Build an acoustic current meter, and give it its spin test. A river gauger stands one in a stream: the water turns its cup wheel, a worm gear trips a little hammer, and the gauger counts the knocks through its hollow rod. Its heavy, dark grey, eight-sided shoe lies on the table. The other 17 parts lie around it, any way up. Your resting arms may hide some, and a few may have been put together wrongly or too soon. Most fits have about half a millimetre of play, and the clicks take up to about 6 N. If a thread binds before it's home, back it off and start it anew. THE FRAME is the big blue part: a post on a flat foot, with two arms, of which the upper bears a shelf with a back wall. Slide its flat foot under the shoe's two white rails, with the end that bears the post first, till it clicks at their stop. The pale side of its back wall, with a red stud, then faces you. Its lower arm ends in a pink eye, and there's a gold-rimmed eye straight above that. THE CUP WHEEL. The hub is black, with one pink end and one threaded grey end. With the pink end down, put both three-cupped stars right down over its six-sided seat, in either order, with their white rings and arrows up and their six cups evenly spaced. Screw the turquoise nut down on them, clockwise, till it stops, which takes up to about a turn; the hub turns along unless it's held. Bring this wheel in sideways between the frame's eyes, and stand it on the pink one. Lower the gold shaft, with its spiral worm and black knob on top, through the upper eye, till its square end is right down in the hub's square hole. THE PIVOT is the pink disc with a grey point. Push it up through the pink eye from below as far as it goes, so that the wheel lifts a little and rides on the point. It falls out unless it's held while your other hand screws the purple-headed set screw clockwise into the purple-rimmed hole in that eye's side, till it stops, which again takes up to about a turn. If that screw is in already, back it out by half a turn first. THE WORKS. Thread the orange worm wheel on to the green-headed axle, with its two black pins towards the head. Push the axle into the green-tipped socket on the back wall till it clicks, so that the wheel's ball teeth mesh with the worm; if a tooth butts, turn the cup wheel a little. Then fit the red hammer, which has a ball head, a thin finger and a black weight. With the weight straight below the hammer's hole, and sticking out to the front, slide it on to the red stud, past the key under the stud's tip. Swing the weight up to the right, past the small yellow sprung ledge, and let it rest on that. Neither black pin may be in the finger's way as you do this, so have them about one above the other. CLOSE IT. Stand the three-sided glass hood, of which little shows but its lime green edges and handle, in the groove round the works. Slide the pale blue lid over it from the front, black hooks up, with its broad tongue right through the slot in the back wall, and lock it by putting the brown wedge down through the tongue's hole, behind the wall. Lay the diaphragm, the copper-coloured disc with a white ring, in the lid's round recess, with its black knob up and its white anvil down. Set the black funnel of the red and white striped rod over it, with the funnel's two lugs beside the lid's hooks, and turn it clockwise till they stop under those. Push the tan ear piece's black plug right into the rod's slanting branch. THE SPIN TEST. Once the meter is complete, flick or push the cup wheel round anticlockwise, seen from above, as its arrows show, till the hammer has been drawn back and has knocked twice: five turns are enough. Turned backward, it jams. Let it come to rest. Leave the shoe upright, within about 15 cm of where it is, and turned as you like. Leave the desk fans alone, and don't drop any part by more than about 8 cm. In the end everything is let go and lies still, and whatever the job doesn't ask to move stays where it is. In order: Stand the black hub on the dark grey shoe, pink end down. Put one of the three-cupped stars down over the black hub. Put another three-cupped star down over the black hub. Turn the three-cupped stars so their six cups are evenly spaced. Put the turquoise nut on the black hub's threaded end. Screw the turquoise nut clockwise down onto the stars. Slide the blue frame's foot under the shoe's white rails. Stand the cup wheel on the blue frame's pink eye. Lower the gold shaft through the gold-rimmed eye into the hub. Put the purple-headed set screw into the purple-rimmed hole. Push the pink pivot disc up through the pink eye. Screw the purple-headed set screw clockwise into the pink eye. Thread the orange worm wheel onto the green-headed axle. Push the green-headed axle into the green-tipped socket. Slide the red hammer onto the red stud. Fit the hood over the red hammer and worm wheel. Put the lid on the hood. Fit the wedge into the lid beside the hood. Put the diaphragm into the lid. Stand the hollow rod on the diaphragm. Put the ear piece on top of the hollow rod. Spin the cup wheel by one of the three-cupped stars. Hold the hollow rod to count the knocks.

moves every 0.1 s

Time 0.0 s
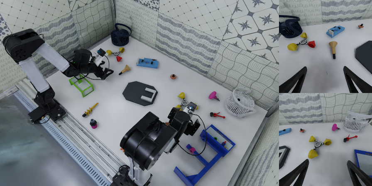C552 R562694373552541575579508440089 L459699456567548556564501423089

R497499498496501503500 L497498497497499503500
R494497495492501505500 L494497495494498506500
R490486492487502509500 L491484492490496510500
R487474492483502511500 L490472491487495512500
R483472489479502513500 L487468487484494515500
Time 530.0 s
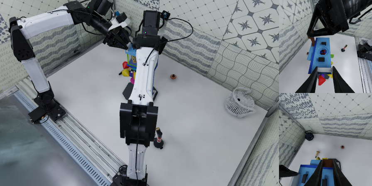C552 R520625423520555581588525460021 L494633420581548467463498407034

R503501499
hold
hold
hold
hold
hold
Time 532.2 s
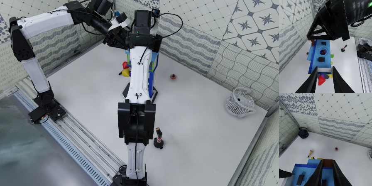C552 R518626424530554578592503462021 L494633420581548467463497407034

R503510500496503497490
R503508500497503497490
R502508500497503497490
R502508500497503497490
R503508500497503497490
R504508500497503497490
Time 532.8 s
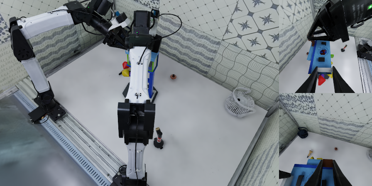C552 R518626424532554578592502461021 L494633420581548467463497407034

R504508500497502498490
R502508500497501499490
R502507500
R502507500
R502507500
R502507500
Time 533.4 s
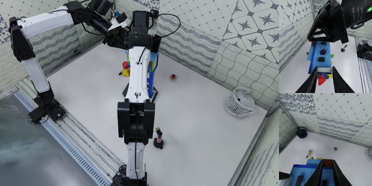C552 R518627424533555577592500461021 L494633420581548467463497407034

R502505500
R502503500
hold
R502499499
R502498499
R502498499
R502499499
R501499499
R501499499
R501499499
hold
R501501499
R501504499
R501506499
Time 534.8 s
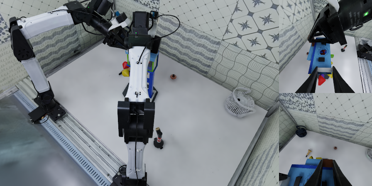C552 R518629424533556576592500461021 L494633420581548467463497407034

R501509499501501499490
R501509498
R501505498503500499490
R501504498
R501505498
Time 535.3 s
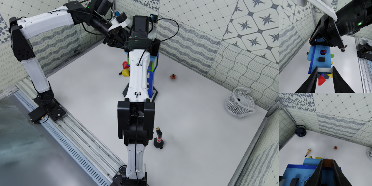C552 R518632424533555577592499461021 L494633420581548467463498407034

R501506498
R501508498
R501508498
R501508499
R501508499
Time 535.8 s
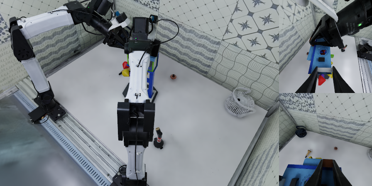C552 R518632424533554578592500461021 L494633420581548467463498407034

R501508498
R501508499
R501508499
R501508499
R501508499
R501508499
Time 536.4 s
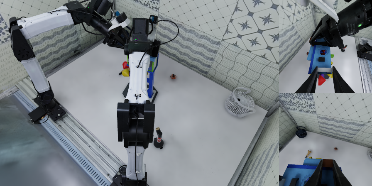C552 R518632424533553578592501461021 L494633420581548467463498407034

R501508499
R501508499
R501508499497501500490
R501508499497501500490
R501510499496500500490
R501513499496500500490
R500515500496500501490
R500517500495500501490
R500517500495500501490
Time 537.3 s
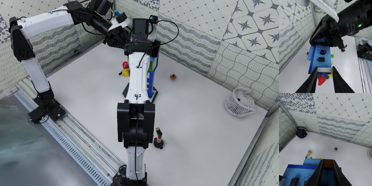C552 R518632424533552579592501461021 L494633420581548467463498407034

R501517500495500501490
R500517500495500501490
R500517500495500501490
R500517500495500501490
R500517500495500501490
R500517500495500501490
R500517500495500501490
R500517500495500501490
R500517500495500501490
R500517500495500501490
R500517500495500501490
R500517500495500501490
R500509500495500501490
R500501500495500501490
R500501500495500501490
R500501499496500501490
R500502499497500501490
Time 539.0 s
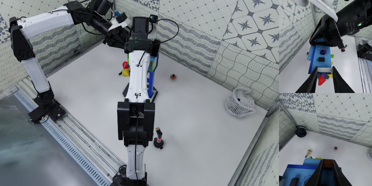C552 R518632424533554577592500461021 L494633420581548467463498407034

hold
R500501499498500501514
R500501499498501501512
R500501499498501501510
R497495504
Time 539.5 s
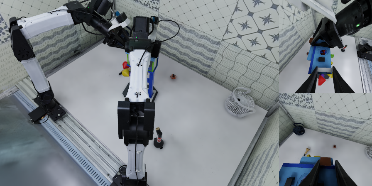C552 R519633423534558574592498460033 L494633420581548467463498407034

R497495503
R497495503503500501500
R497495503503499501500
R497495503503499501500
R497495503503499501500
R497496503503499501500
R497496503503499501500
R497496503503499501500
R497496503
R497496503
R497496502
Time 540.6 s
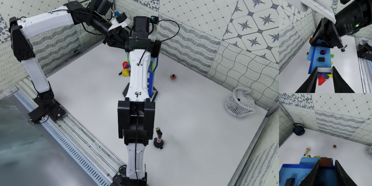C552 R519633423534558574591498460033 L494633420581548467463498407034

R497496502
R497496501
R497496501
R497495501
R496494498
R495492496500499500500
R493489492
R493485488
R492477483
R490470478
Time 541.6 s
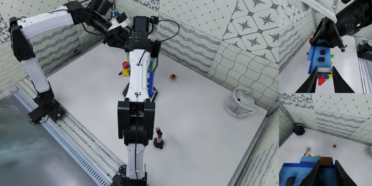C552 R518633422534559574592498460033 L494633420581548467463498407034

R491467479
R493465483504500500500
R496471487504500500500
R497478491503500500500
R497482493503500500500
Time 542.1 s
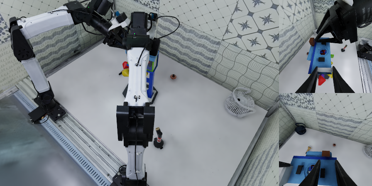C552 R517628418533559574592498460033 L494633420581548467463498407034

R497483494503500500500
R497484495504500500500
R497483496504500500500
R497484496504500499500
R498486497503500499500
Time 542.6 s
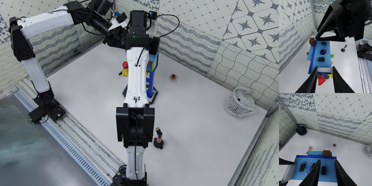C552 R516625417533558575592499460033 L494633420581548467463498407034

R500492498
R501497500
R501503500
R500504500
R500503501
R500503501
R500503501
R500503501
R500503501
R500503501
R500503501
R500503501 L500501500500500500522
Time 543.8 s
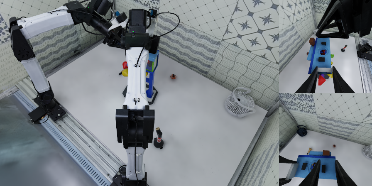C552 R516623417533556576592499460033 L494633420581548467463498407034

R500503501 L500501500500500500522
R500503501 L500500500500500500520
R500503501 L500496490498504498500
R500502501 L500496490498505498500
R500503501 L500496490498504498500
R500502501 L500496491499504498500
R500502501 L500496491499504498500
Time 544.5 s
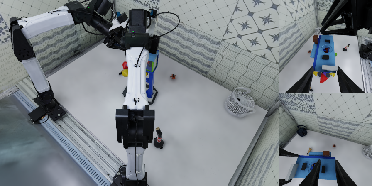C552 R516623417533556576592499460033 L494635422581550470467498406055

R500502501 L500495491499504498500
R500502501 L500495491499504498500
R500502501 L500495492499504498500
R500502501 L500495492499504498500
R500502501 L500495493499503498500
R500502501 L500495493499503498500
R500502501 L500495495499502498500
R500502501 L500496495499502498500
R500502501 L500496496
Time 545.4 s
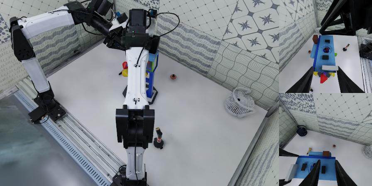C552 R516623417533556575592499460033 L494635422581550470466498406055

L500496496
L500496497
L500496497
L500496498
L500496499
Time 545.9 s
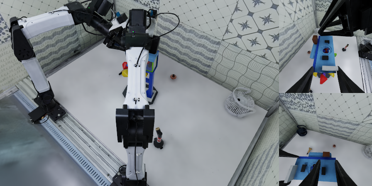C552 R516623417533557575592499460033 L494634421581549469465498406055

L500496499
L500496499
L500496499
L500496499
L500497499
L499497499
L499497499
L499498500
L499498500
hold
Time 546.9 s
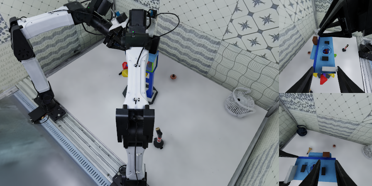C552 R516623417533557575592499460033 L494634421582549469465498406055

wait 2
R506503496496496501500 L496495500
R513506492492492501500 L492491500499501500500
R525507489490488501500 L488488501
R534504488489485501500 L484485503
R530500489491485501500 L484486504500501500500
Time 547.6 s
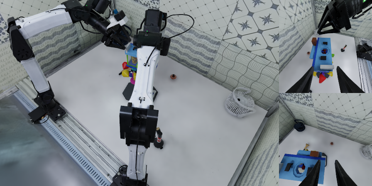C552 R527627415528564572594497466033 L492631421582548467464497407055

R526504494493483501500 L483484506502502499500
R523510498495481502500 L482483507502502498500
R521513501496481502500 L482483507502502498500
R520517508499483501500 L485490506504503495500
R517519513501484500500 L490495505506505491500
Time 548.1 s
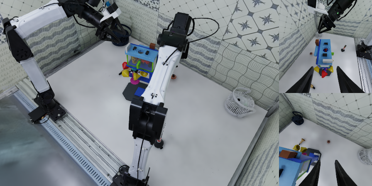C552 R541633414516570570598497480033 L486624423584544468463502407055

R514520516504485500500 L493501505507506490500
R512527519504487500500 L497506506508506488500
R512532520505488500500 L500507506509506486500
R511530521506490500500 L500507505509506485500
R509528523508490499500 L500504506510506484500
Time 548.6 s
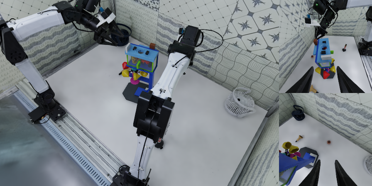C552 R547648419507570571600499492033 L484629424586536464458512410055

R508527525509491499500 L501502506511506483500
R507525525509492499500 L501503506510506483500
R506527525510492499500 L501503505510506483500
R506528525510492499500 L500504506511506483500
R505527524510493499500 L500503506511506483500
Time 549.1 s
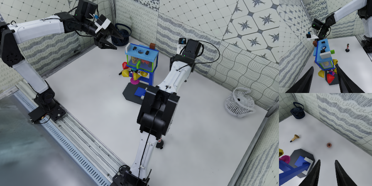C552 R550664426501566575600500499033 L484633424589524461455527415055

R505527525511493499500 L499503506511506483500
R504528525511493499500 L499503506511506483500
R504526524511493499500 L499503506510505484500
R505527524511492499500 L500504506508503488500
R505528523511492499500 L502506506505502492500
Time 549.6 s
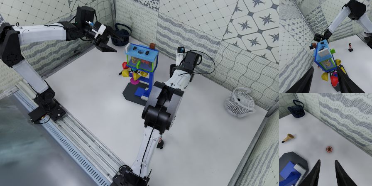C552 R551679433496560580600500505033 L483635425589512456455542421055

R504527522511492499500 L502507507503501495500
R504526520510492500500 L502508507
R504521518510492500500 L502509508
R505516515509492500500 L503509508
R505510514509493499500 L503510508498498503500
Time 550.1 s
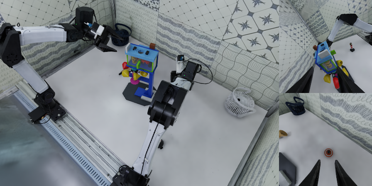C552 R553694439490554583599501511033 L483634424589509455456547423055

R504502512508494499500 L503511508498498503500
R503497511507495499500 L503511508498498503500
R503493510506496499500 L502510507498498503500
R503494509505496499500 L502507505498498502500
R503497508504497500500 L501504503
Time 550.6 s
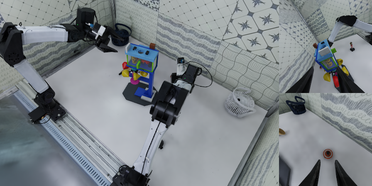C552 R554698440488552585599501514033 L484636426589510456456545422055

R503500506503497500500 L501503502
R503501505502497500500 L501502502
R503499505503497500500 L501501502
R502495506503497500500
R502493505503497500500
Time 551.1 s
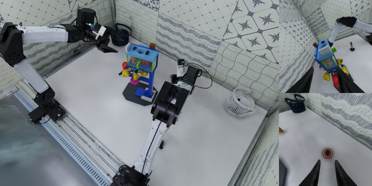C552 R555701441487552584599502515033 L484637426589510456457544421055

R501491505503498500500
R501492505503498500500
R501492504503498500500
R501493504502498500500
R501496502
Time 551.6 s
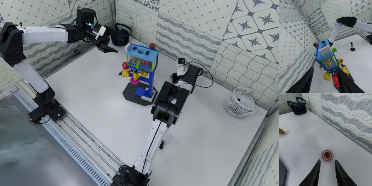C552 R555699442486550586599501516033 L484637427590510457457544421055

hold
R499503499
R499504499
R499503499
R500502499
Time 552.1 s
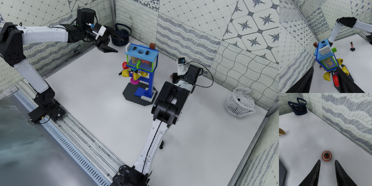C552 R555699442485550585599501517033 L484637427590510457457544421055

hold
hold
hold
hold
hold
R498502504
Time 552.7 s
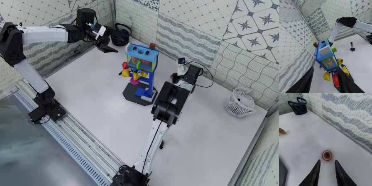C552 R555699442485550585599501517033 L484637427590510457457544421055

R497506508501501500500
R495512511
R496515512
R495512513
R495506512
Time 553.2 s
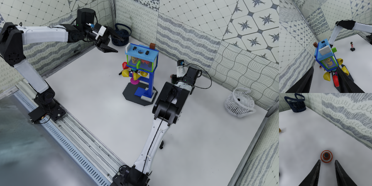C552 R555705444484551585598502517033 L484637427590510457457544421055

R495501512501502499500
R497500511
R497502511
R497505510500502501500
R498505509
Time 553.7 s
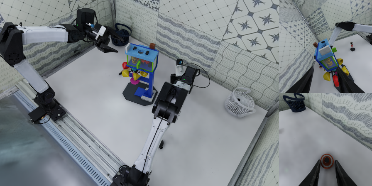C552 R554706447484550585598501517033 L484637427590510457457544421055

R499502508501501500500
R499500506
R498500504
R497500503
R497500503
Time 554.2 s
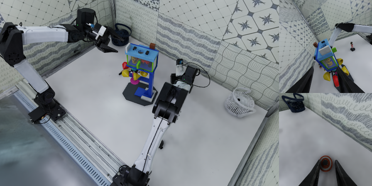C552 R554706448485550585598501517033 L484637427590510457457544421055

R497501503
R497501503
R497500503
R498500502
hold
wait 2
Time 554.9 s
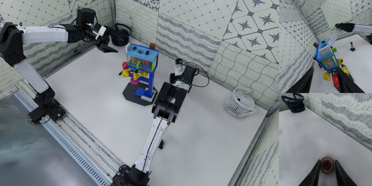C552 R554706449485550585599501517033 L484637427590510457457544421055

hold
R501500499500501500467
R501500499500500500467
R500501499500500500488
R500501499500500500490
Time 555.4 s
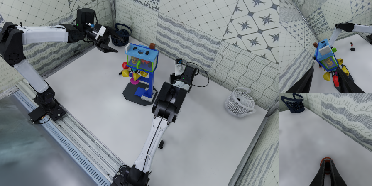C552 R554706449486549586599501516010 L484637427590510457457544421055

R500501499499500500490
R500501499499500500490
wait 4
R499497498
R499493498
R498483496499499500491
R497472494498498500490
R497454488498496499490
R498436484499495498490
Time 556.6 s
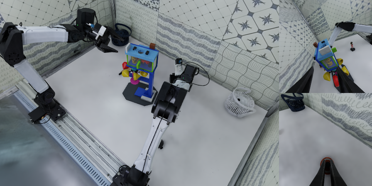C552 R553705447484554583599503517010 L484637427590510457457544421055

R498417483502494496491
R499426489504494496491
R499424487504495496491
R498427484502496498491
R496424479500498499491
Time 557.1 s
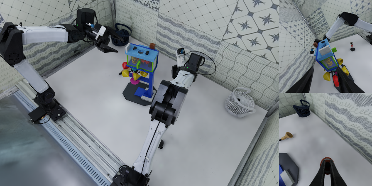C552 R553685442483556581598501520010 L484637427590510457457544421055

R496414478501500499491
R497429483
R497430481502503499491
R493433480500505501491
R490428478498507502491
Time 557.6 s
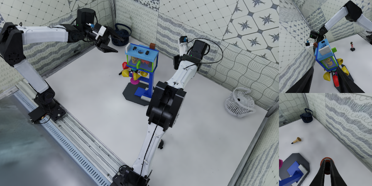C552 R552664437485557581598501517010 L484637427590510457457544421055

R488417477499510502491
R491431480501509501491
R487434478500510502491
R482439476498513503491
R479433475498516504491
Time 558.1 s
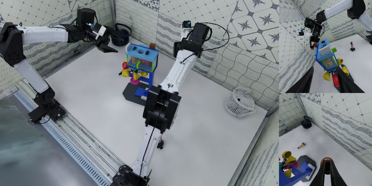C552 R549642432494558581600503505010 L484637427590510457457544421055

R470428472500519503491
R465424469502522502491
R462436470503522501491
R464448473504522501491
R472463476504520501491
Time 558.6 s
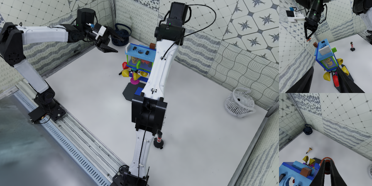C552 R533621426509557582599505485010 L484637427590510457457544421055

R474475480504520500491
R473480483505520500491
R471479485507518499491
R469477487510517497491
R472476486512517497491
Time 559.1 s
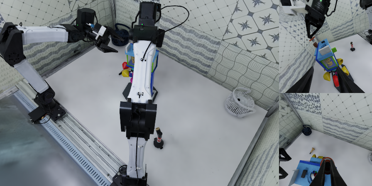C552 R516621423523558578595503470010 L484637427590510457457544421055

R476478487512516496491
R488477489512513497491
R495481491511511498491
R498485492510509499491
R496487492509507499491
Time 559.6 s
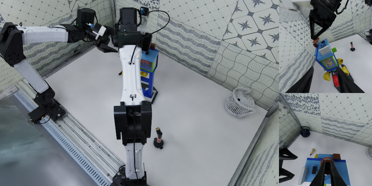C552 R508623421533554577592500461010 L484637427590510457457544421055

R493486493509505499491
R495483493509504500491
R500483493508503500491
R502483492507503500491
R503486492506502500491
